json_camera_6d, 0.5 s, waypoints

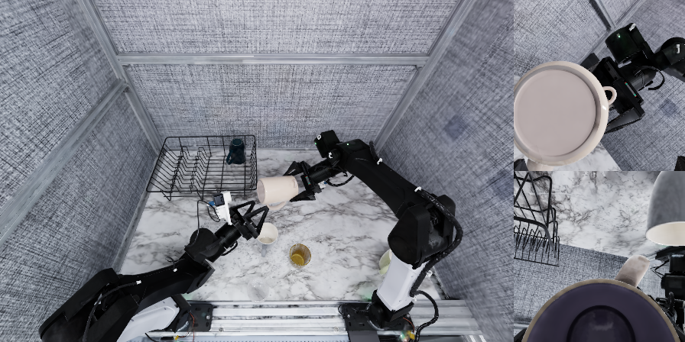R 110 57 696, -77 47 43, 24 84 -49, 84. L 1 109 619, 72 -62 30, 40 3 -92, 95. Camera 795, 0 -64 -77
{"right": {"position": [0.110, 0.057, 0.696], "rotation": [0.587, 0.278, 0.760, 0.237, 0.839, -0.490], "gripper": 0.084}, "left": {"position": [0.001, 0.109, 0.619], "rotation": [-0.565, -0.780, -0.267, 0.397, 0.026, -0.917], "gripper": 0.095}}

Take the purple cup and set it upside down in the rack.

{"right": {"position": [0.117, 0.056, 0.662], "rotation": [0.476, 0.458, 0.751, 0.190, 0.780, -0.597], "gripper": 0.043}, "left": {"position": [0.001, 0.109, 0.619], "rotation": [-0.566, -0.780, -0.267, 0.397, 0.026, -0.917], "gripper": 0.095}}
